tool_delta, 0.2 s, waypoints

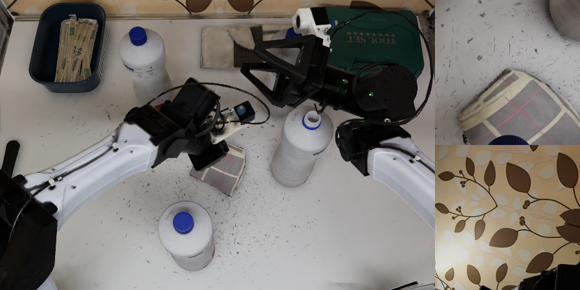R 52 489 349, -95 -24 22, -19 96 22, 76. L -5 752 330, 42 87 25, 42 6 -90, 29. Camera 854, -1 92 40, 100 1 0

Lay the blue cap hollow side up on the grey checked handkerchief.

R500500500500500500501 L481500526497480498484
